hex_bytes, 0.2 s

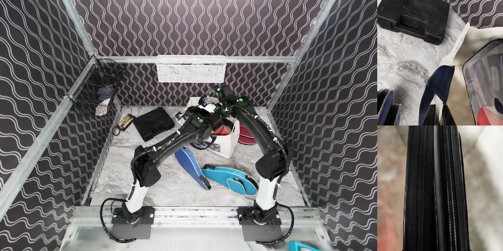R 109 640 552, -42 82 40, 51 -15 85, 33. L -1 649 480, -33 70 64, 68 -30 68, 9. Camera 883, 0 79 62, 100 0 0

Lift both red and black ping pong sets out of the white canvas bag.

8D283C6E075980A782FFF801804804800800800F37
